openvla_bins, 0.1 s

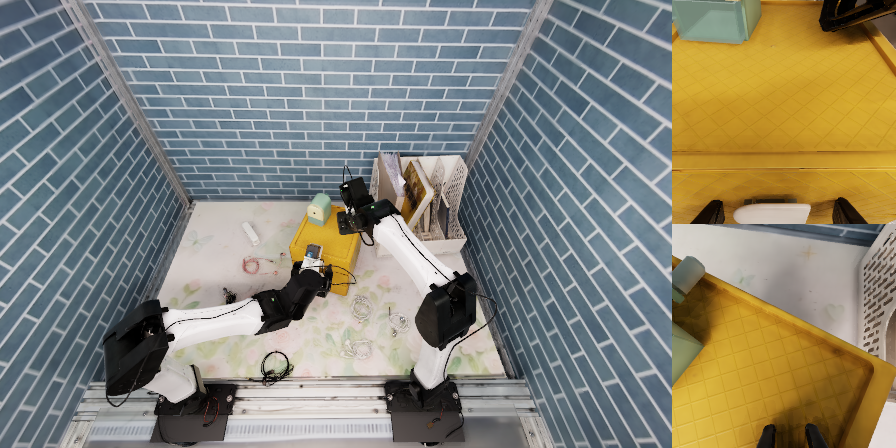R 44 -3 856, -14 5 99, 98 -14 15, 16. L -51 122 810, 27 -43 86, 95 24 -18, 59. Camera 891, 2 -64 -77

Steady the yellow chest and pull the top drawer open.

128 128 128 127 129 128 43 128 128 128 128 127 126 52
